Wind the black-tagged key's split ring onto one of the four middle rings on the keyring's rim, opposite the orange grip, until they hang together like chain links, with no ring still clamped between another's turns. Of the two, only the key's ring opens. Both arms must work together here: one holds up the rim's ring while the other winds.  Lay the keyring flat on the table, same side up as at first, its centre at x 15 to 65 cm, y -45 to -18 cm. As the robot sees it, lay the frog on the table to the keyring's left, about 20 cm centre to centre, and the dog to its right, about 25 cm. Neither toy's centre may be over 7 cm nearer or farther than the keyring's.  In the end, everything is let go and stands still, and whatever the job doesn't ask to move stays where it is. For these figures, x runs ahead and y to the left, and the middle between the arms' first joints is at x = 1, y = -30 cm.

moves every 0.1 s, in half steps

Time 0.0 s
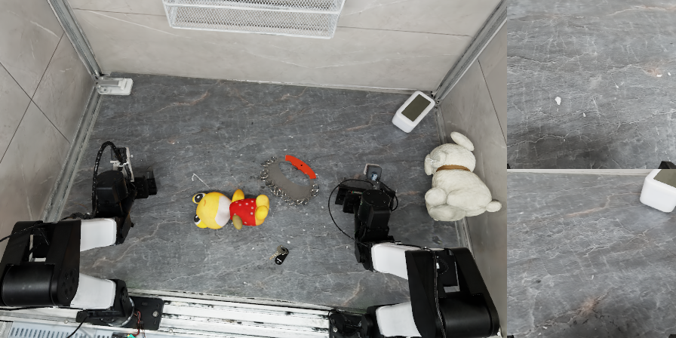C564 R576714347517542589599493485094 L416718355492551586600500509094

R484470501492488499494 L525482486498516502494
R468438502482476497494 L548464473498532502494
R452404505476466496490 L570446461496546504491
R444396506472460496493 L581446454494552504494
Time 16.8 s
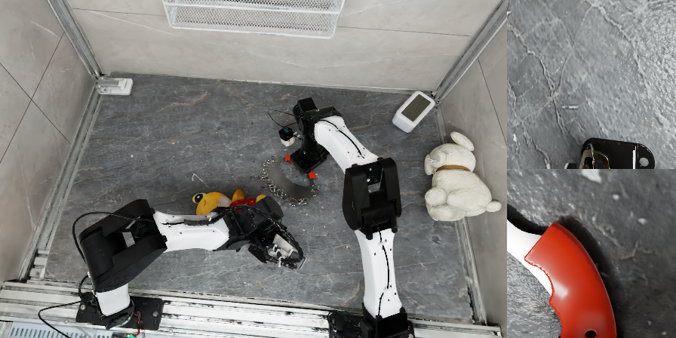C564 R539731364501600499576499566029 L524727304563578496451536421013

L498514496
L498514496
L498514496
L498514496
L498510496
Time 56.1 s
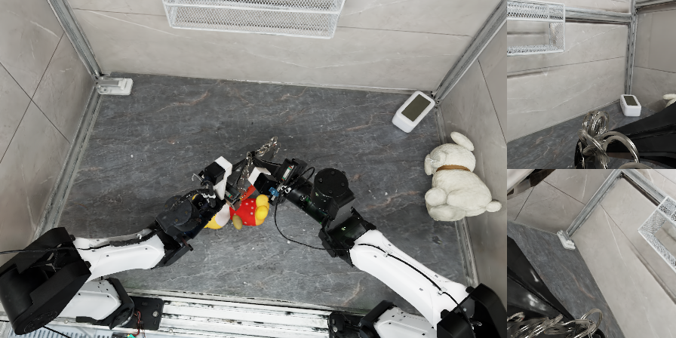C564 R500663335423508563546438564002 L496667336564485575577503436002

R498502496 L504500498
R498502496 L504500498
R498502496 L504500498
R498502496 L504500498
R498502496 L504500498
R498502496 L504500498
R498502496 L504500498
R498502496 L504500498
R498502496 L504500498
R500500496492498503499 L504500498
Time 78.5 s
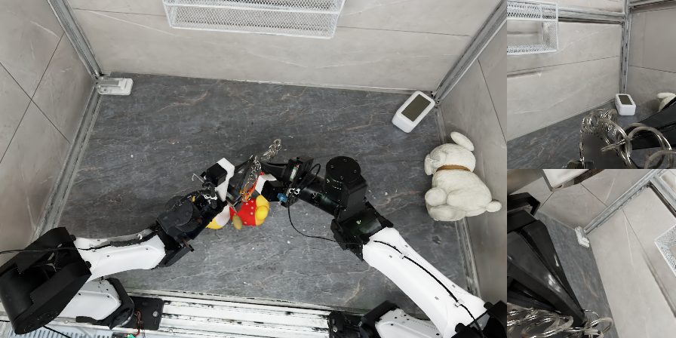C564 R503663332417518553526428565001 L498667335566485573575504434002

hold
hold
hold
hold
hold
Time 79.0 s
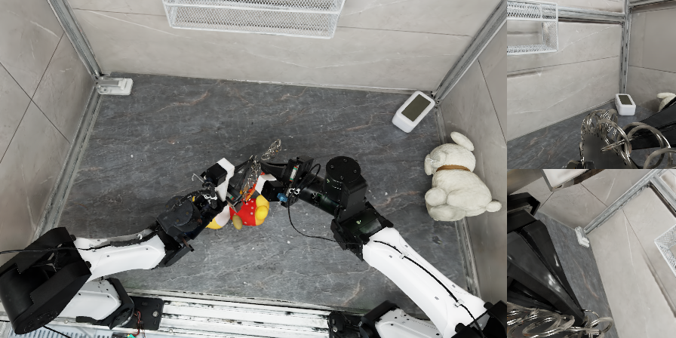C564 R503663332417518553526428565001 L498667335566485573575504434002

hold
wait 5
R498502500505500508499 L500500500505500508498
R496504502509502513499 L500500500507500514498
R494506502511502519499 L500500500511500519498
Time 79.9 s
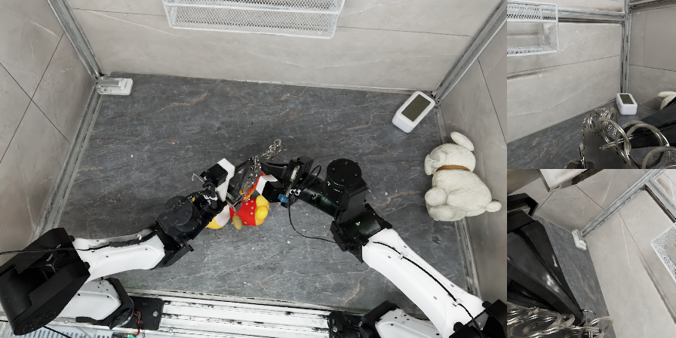C564 R503663332417514554529428563001 L498667335566485574575507434002

R494508502514502523499 L500502500514500523498
R492504507514502525499 L502504502512502523498
R490500505516504525499 L504504500509502521498
R488490505513502519499 L506504500507504516498
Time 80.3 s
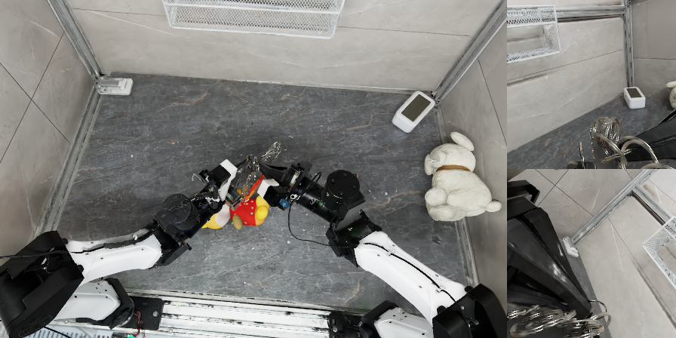C564 R503666333417504555536429560001 L497667336566487574575517436002

R488484503511502513499 L506504498505504510498
R492484503509500507499 L506506500501504508498
R494494502504500506499 L506504500
R494502502 L506504500
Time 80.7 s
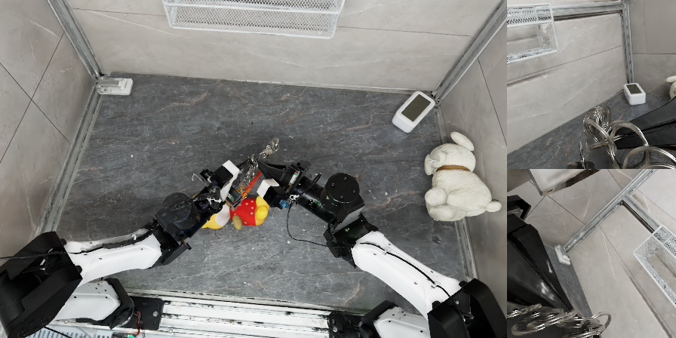C564 R502663333417498555540428557001 L497667336567489573573519435002

R494504502
R496506500
R496506500
R496506500
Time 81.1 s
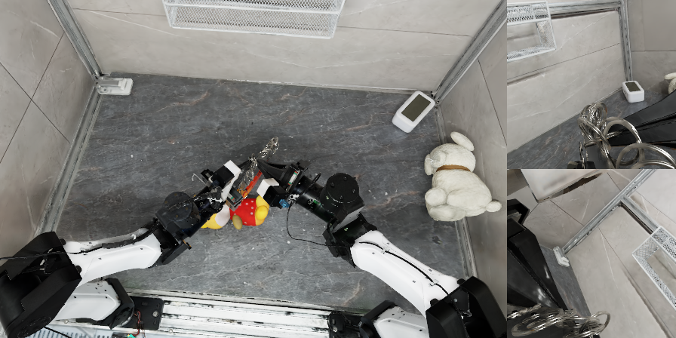C564 R502663333417497555540428557001 L498668336568490573573520434002

R496506500
R498508500 L500496498
R500508498 L500494498
R500508498 L500494498
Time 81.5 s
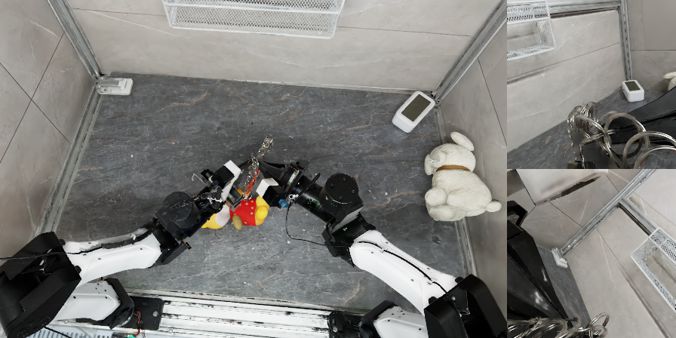C564 R501663333417496556541428556001 L498668336568490572573520434002

R500508498 L500496498
R500508498
R500508498 L500496500
R500508498
R500508498 L500496500
R500506498 L500496500
R500506498 L500494500
R498506498 L500494498
R500506498 L500496500
R500506498 L500496500
R500506498 L500496500
R498504498 L502496498
L502496498
L502496498
R502504498 L500496500
R504504498 L500496500
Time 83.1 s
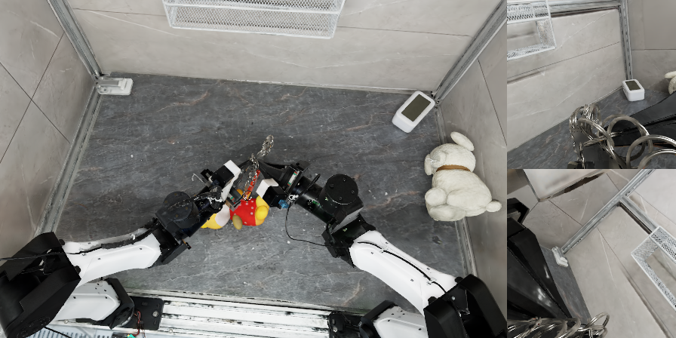C564 R502663333417497556541428556001 L497668336568491573573520434002

R508504495 L500496498
R510504495 L502496498
R508490497 L500504500
R506488498 L498504502
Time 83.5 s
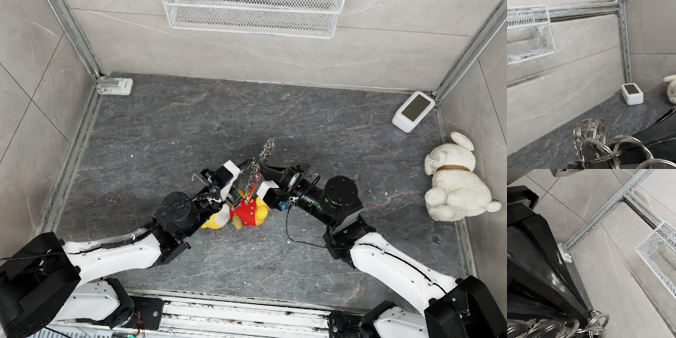C564 R502665333417499556540429558001 L498667335569489572572520434002

R506488498 L498506504
R506488498 L498506502
R506486500 L498506502
R504488500 L500504502
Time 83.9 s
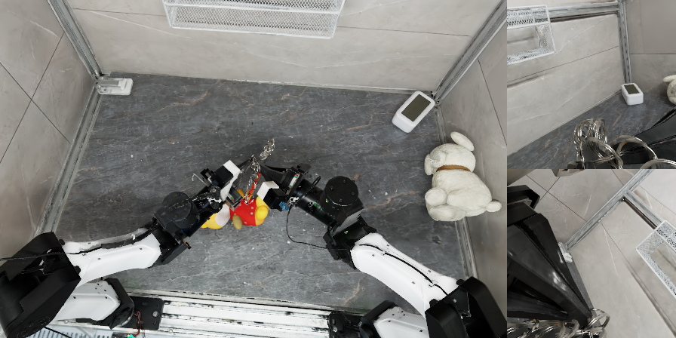C564 R502665332417499556540429558001 L498667335569489572572520434002

R502486498 L500504502
R500486498 L500506500
R500486498 L500506500
R500486502 L500506500
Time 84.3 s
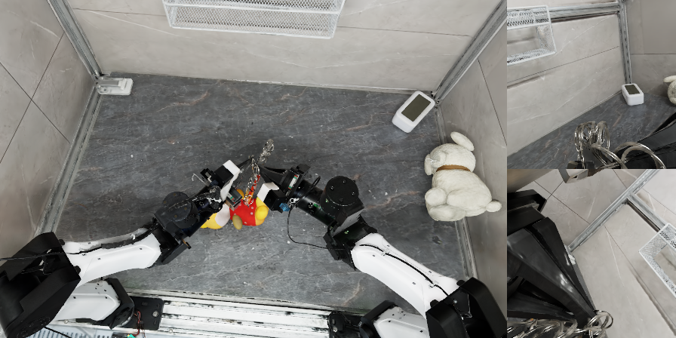C564 R502666331416500554538429559001 L498667336568489572573520434002

R502488504 L500506500
R502488506504504502499 L500506500
R502488506504504502499 L500506500
R502488506504504502499 L500506500
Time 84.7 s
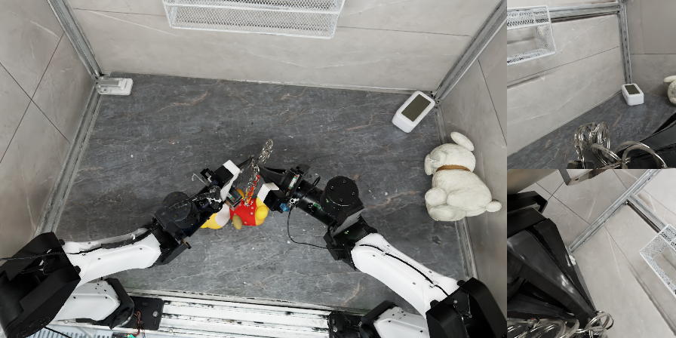C564 R502665331416500554538429559001 L498667336568489572573520434002

R502488504 L500506500
R502488504 L500506500
R502488504 L500506500
R502490504 L500506500
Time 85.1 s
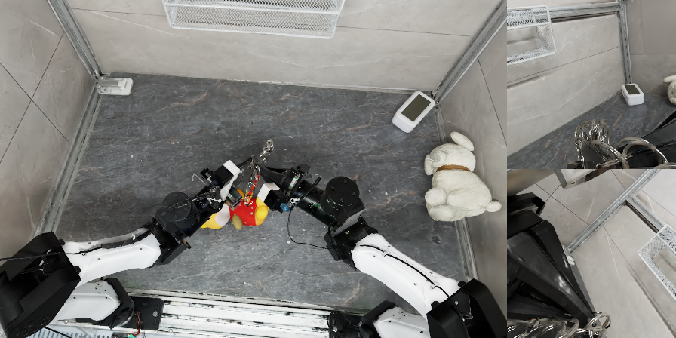C564 R502665331416499554539429559001 L498667336568489572573520434002

R500492504 L500506500
R500494504 L500506500
R500494502 L502504500
R500494502 L500504500
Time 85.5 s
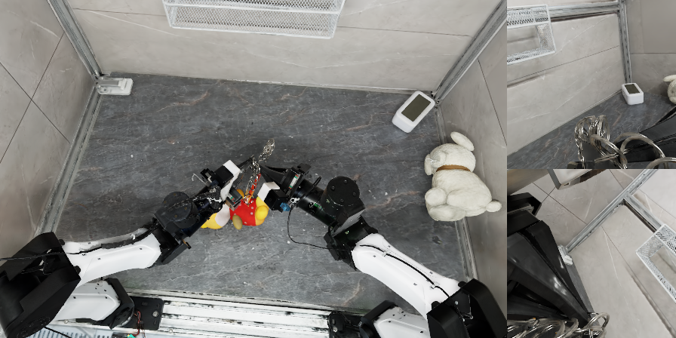C564 R502664332417498555540429558001 L498667336568489572573520434002

R498496502
hold
hold
hold
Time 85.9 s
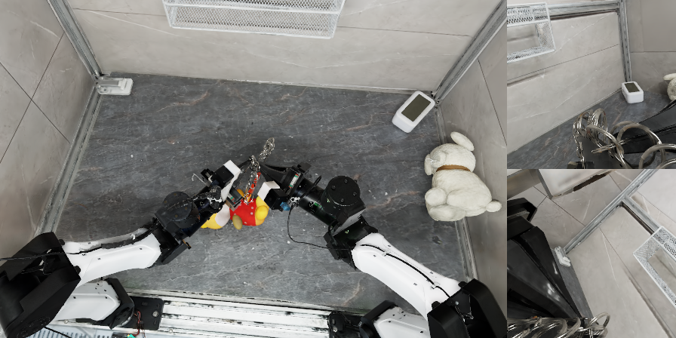C564 R502663332417498555540428557001 L498667336569490572572520434002

R500504500
R500504500
R500504500
R500504500
R500504500
R496504500496496496499 L502500498
R494504500492492495499 L504500496
R492506501490492495499 L506500494
R492512501490492495499 L506500494502502498498
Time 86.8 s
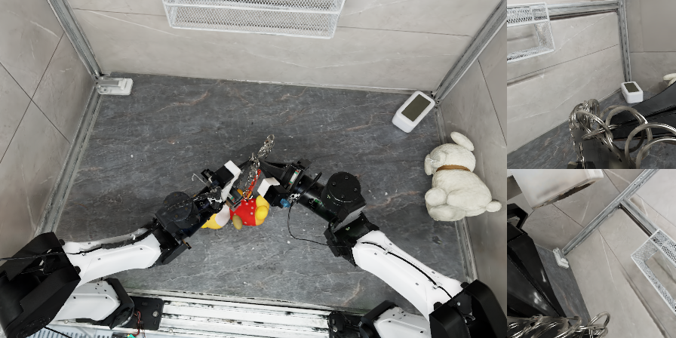C564 R502661333416497555539428557001 L498667335569490572572520434002

R492520497490494495499 L504500496
R492522499490494495499
R494522498492496497499
R494520498492496497499
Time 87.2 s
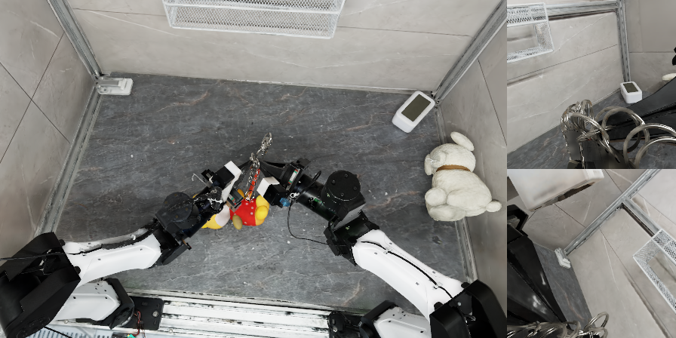C564 R501661333416498554539428558001 L498667335569490572572520434002

R494520498492496497499
R494520498492496497499
R494520498492496497499
R496520496492496497499
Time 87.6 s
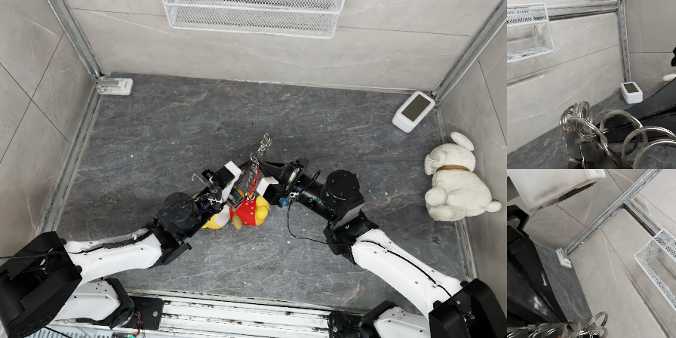C564 R501662333416499554538428558001 L498668335569489572572520434002

R496516496494496496499
R498514496494498498499 L500496498
R498510498 L500494498
R500510500 L500492498
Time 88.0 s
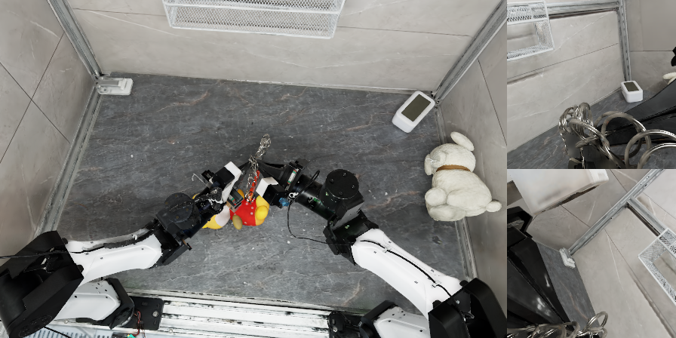C564 R501662333415500553537429560001 L498668335569490572572520434002

R500510500 L500492498
R500510500 L500492498
R500508500 L500492498
R500508500 L500492500
R500508500 L500492498
R500508500 L500492498
R502508500 L500492500
R502508502 L500492500
R500508500 L500492498
R500508500 L500494498
R500508500 L500494500
R502508500 L500494500
R500508500 L500494500
R500508500 L500494500
R500508500 L500494500
R506506498 L500494500
R510506493 L500494498
R513508489 L500494500
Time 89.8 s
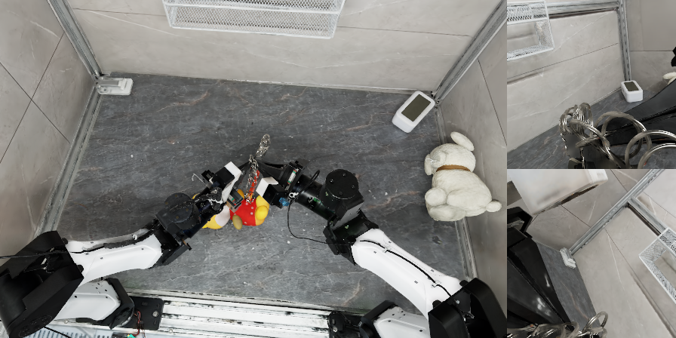C564 R501663332415500553537429560001 L498668335569490572572520434002

R517508487 L500494500
R515508489 L500494500
R515494491
R513482487506498504499 L502508500
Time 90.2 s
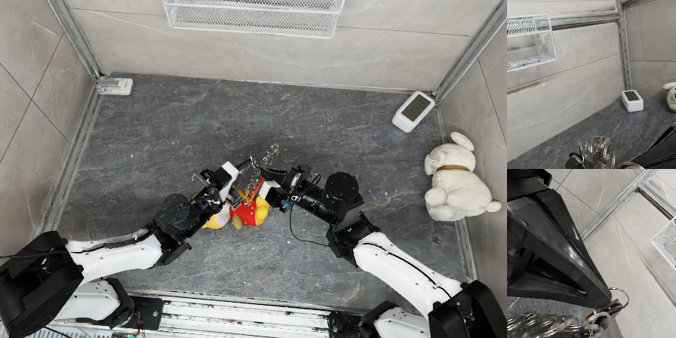C564 R503670332416508553535433565001 L498665335568484571573520434002

R509462487513496507499 L502518502492498507498
R505444490519496509499 L502522504493498509498
R503436492521498511499 L502524506493498509498
R503434492523498512499 L501524508493498509498
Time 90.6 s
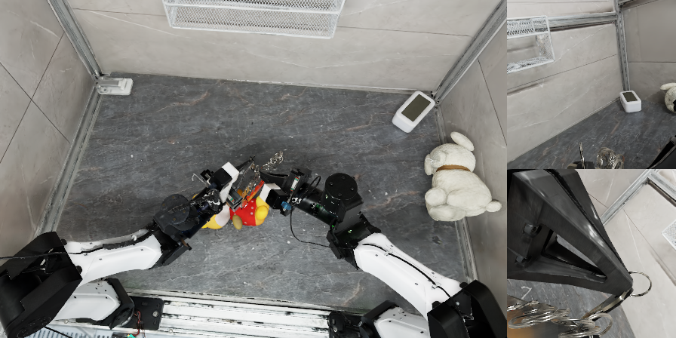C564 R504673331416511553533434567001 L498665334569485571572520434002

R504432494523498512499 L500520506493498509498
R504432494523498512499 L500514506494498506498
R504436494523498512499 L500508504
R502446498519500511499
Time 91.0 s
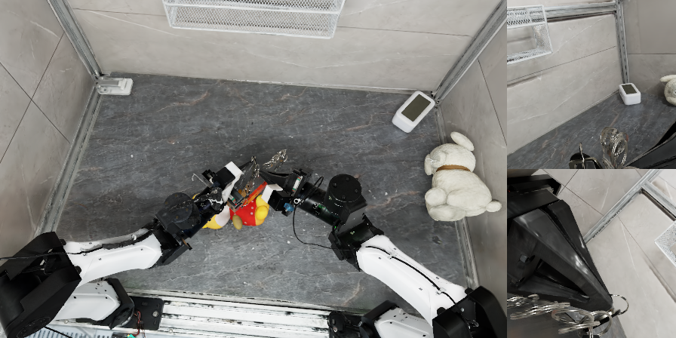C564 R504668330415506552534432565001 L499667335569489571572520433002

R500462502515500507499
R500476504508502503499
R500486504
R500492504
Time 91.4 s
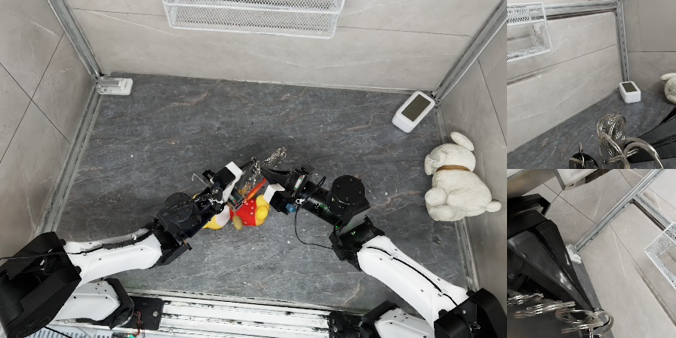C564 R504665330415502552536430562001 L499668335569490571572520433002

R500492504
R500492504
R500494502
hold
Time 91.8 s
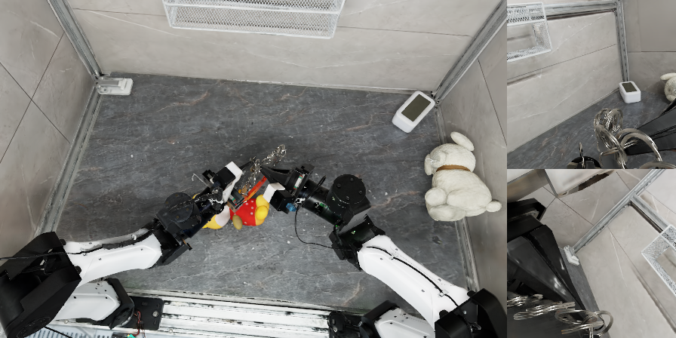C564 R504664330415501552536430561001 L499668335569490571572520433002

hold
R500506502
R500506502
R500506502
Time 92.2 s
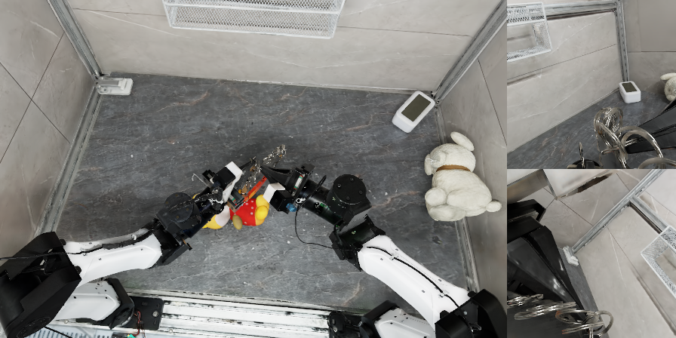C564 R504664330415501552536429561001 L499668335569490571572520433002

R500506502
R500506502
R500504502
R500506502
R500504502
hold
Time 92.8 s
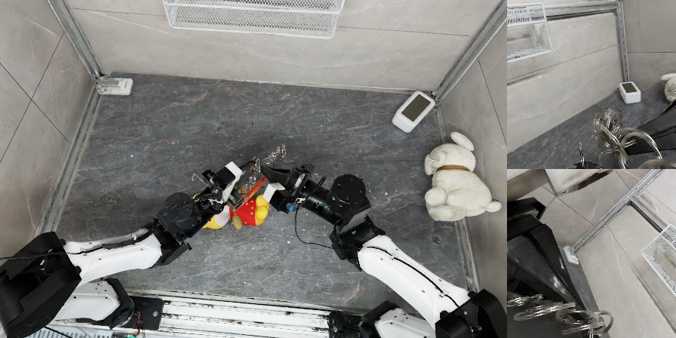C564 R504664330415501552536430561001 L499667335569490571572520433002

hold
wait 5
R496500500498500500499
R492500503494502500499
R490500503
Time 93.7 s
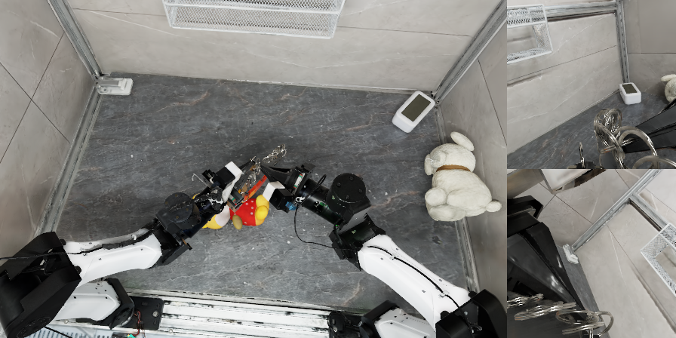C564 R504663331415502553537430561001 L499667335569489571572520433002

R490502505
R488506503
R488510501
R488508497
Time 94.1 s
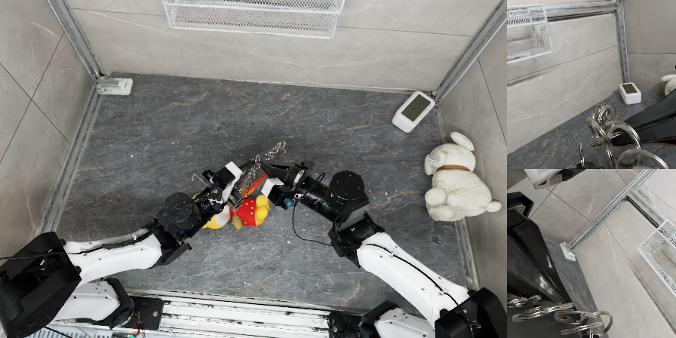C564 R504663332416502555538430561001 L499667335569489571572520433002

R490506495
R490504495
R490504495
R490504495
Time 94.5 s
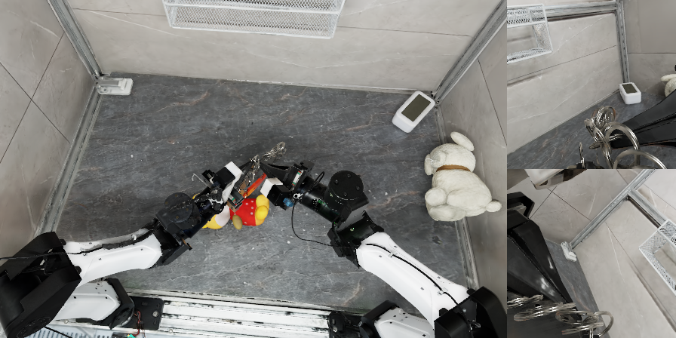C564 R503664332416503554537430561001 L498667335569489571572520433002

R492504495
R496502498
hold
hold
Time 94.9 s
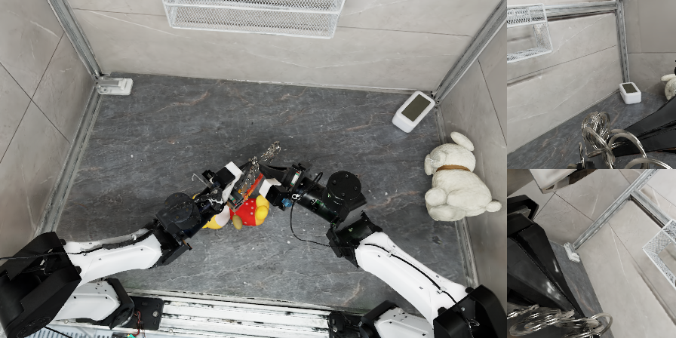C564 R503664332416503554537431563001 L498667335569489571572520434002

hold
hold
hold
hold
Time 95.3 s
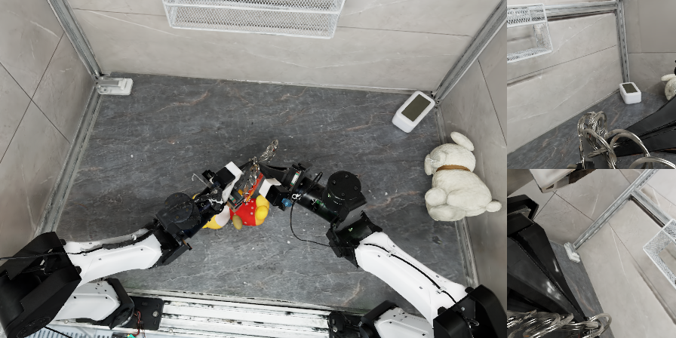C564 R503664332416503554537432563001 L498667335569489572572520434002

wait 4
R498498500 L500500498
L502500498
R496498500 L502500496
R496498500 L504500496
R496496500 L506500494500502500498
L507500491
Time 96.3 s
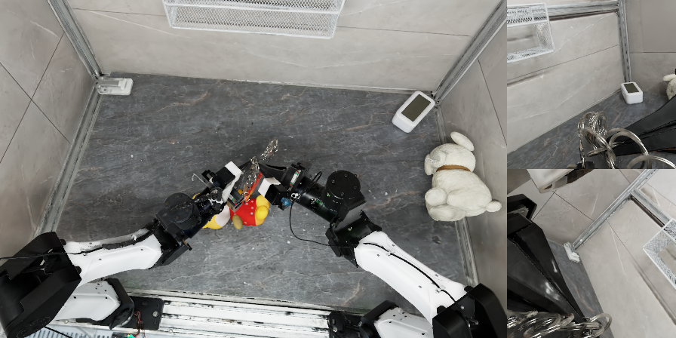C564 R502664332416503554537432562001 L498667335568489572573520434002

L507500491
L508500493
L506500494
L506500494
L506502494
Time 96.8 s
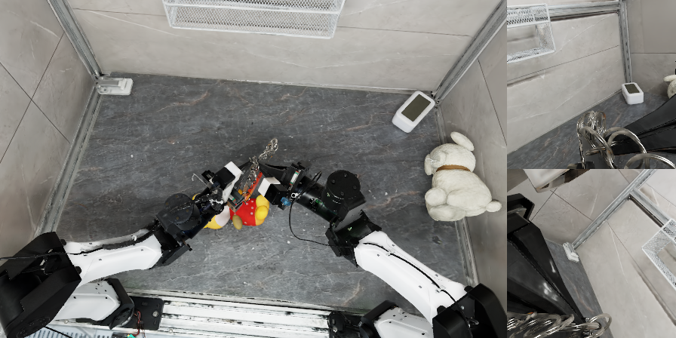C564 R502664332416503554538431562001 L498667335568489573573520435002

L506500496
L504500496
L504502496
L504502496
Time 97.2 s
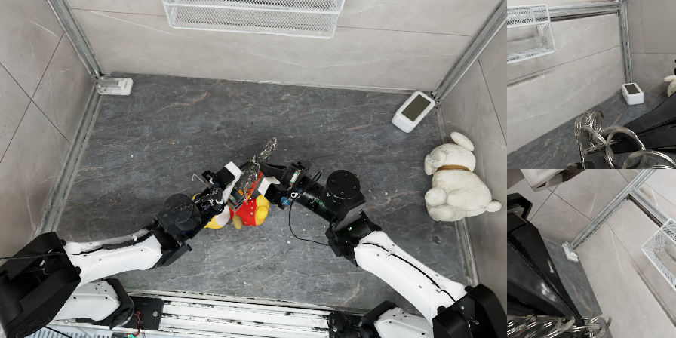C564 R502664332416503555538431562001 L498667335568489573573520435002

L504502496
L504502496
L504502496
L504502496
L504502498
L504502498
L504502498
L504502498
L504502498
L504502498
L504502498
L504502498
L504502498
L504502498
L504502498
L504502498
R500502500494498504499 L504502498
R500500500487496509499 L504502498
R500500500481496513499 L504502498
R500500500477494516499
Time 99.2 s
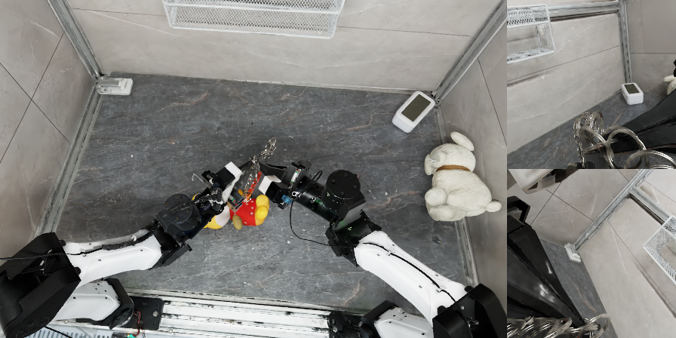C564 R502664332416503554540435565001 L498667335568489573573520435002

R500500502471494518499
R500500502467494520499
R500498504465492522499
R500496504465492522499
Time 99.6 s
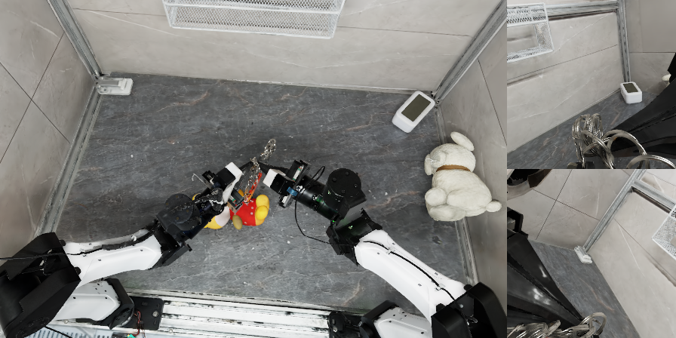C564 R503665333415504552543449574001 L498667334569490572572520434002

R500494504465492522499
R500492504466494524499
R502490506466494524499
R502488506466494524499
